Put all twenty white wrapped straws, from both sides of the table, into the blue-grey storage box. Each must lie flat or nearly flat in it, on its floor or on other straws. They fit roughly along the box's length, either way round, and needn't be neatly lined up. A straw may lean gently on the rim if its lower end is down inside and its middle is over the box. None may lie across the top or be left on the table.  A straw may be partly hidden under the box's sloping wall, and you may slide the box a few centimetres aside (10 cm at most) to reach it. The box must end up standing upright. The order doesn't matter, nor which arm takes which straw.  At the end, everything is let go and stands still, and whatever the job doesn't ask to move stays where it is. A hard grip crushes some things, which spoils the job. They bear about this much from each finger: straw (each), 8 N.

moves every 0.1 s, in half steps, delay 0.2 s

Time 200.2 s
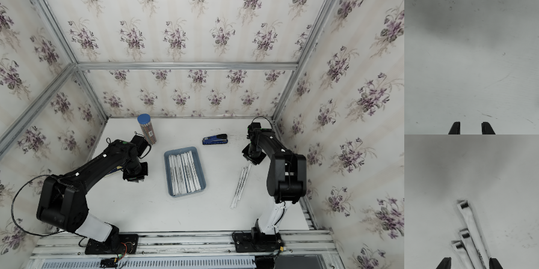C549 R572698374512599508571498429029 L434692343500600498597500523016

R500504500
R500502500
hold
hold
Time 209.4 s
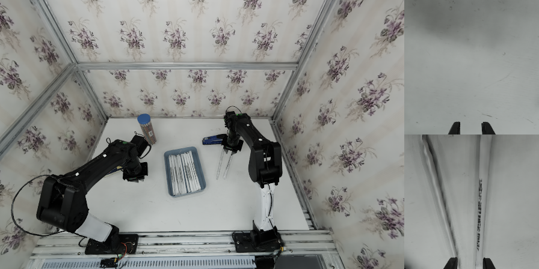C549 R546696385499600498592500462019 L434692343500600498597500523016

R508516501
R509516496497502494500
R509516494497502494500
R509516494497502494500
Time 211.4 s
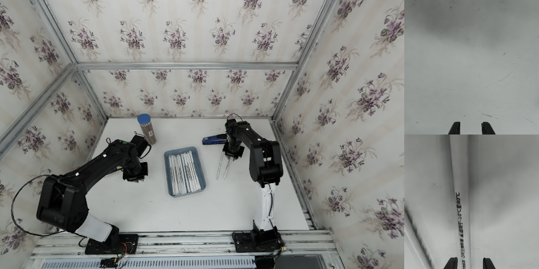C549 R547708384502600498592497462019 L434692343500600498597500523016

R499534506
R499526506
R500524502
R502522498
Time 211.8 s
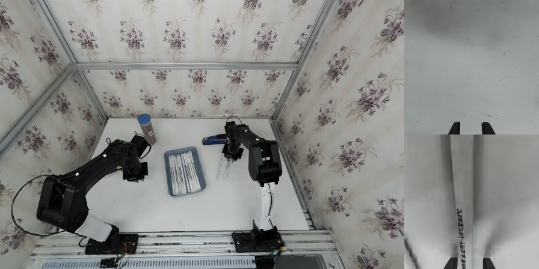C549 R547710385502600500592498462019 L434692343500600498597500523016

R501522496496496499500
R501520496494496499500
R502520498494496499500
R502516498
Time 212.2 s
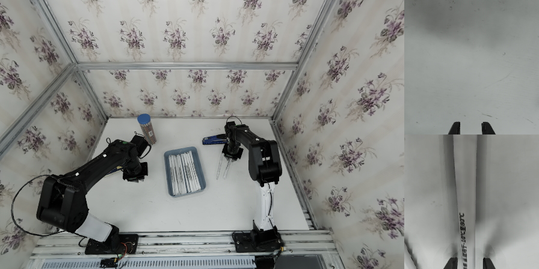C549 R547711385502600500593498462019 L434692343500600498597500523016

R500512500
R500512498498498500489
R500510498498500500489
R501506496498500500494
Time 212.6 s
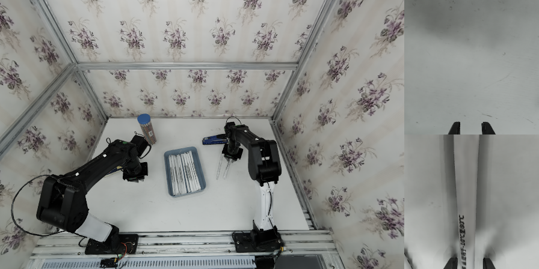C549 R546711385502600500593498464014 L434692343500600498597500523016

R501500494
R501480494
R499460494
R473424485496494499500
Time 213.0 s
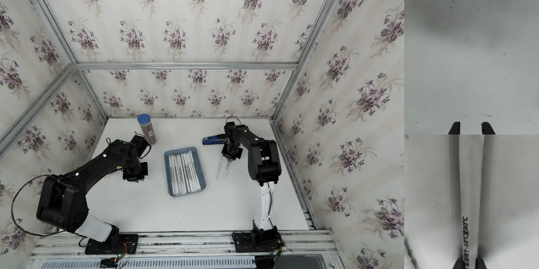C549 R546711385501600500593499464007 L434692343500600498597500523016

R444392482500488500500
R400394468500474500500
R369406451500464500500
R357430441500456500500
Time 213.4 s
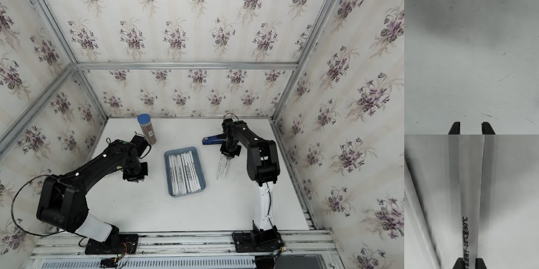C549 R536702384503600498596497474007 L434692343500600498597500523016

R355446441500452502500
R360464447500452502500
R361478450498452502500
R369494453498458500500
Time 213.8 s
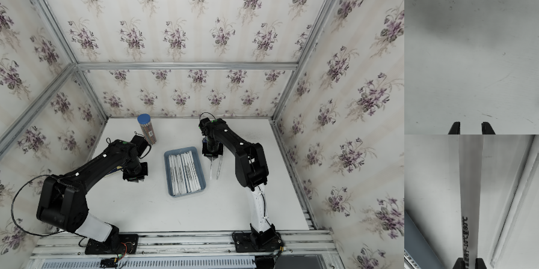C549 R513695376503600500600497498007 L434692343500600498597500523016

R378500455498462500500
R416502465498476502500
R447502477498486502500
R479494488
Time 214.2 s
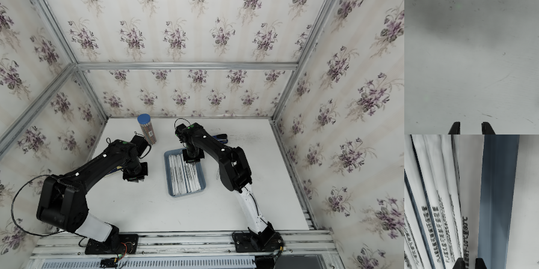C549 R491699368504600500597496522007 L434692343500600498597500523016

R492486501
R494480501
R494478501501502506500
R496480501
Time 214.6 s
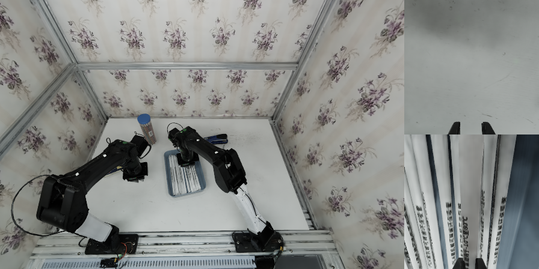C549 R489700368505600499597495524007 L434692343500600498597500523016

R496480501
R496480501
R496482501
R498488500
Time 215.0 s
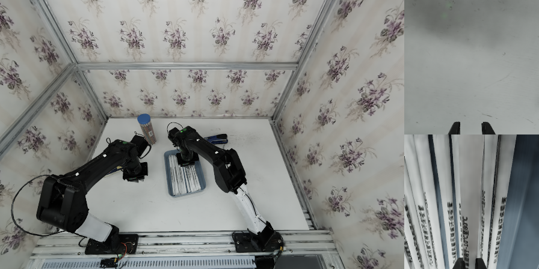C549 R489699368504600499597496524007 L434692343500600498597500523016

R500490500
R500490500
R500490502
R500490500
